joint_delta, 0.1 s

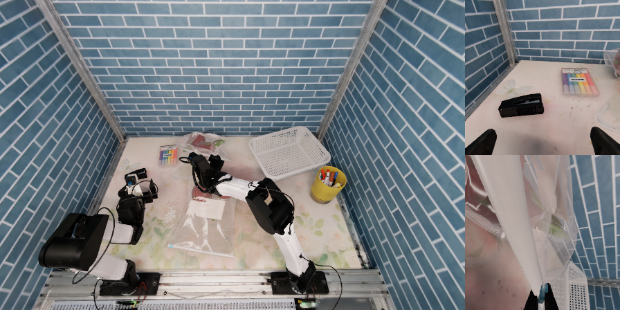R joints 46 125 89 1 52 -41, 479 2 138, 92 -17 -36, 26 -41 87, 7. L joints -3 88 11 67 -16 0, 358 333 115, 96 23 -17, 23 -97 -5, 94. Camera -126 -62 889, 64 0 -77, -1 -100 0

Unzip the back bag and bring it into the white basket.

R499500497502489495493
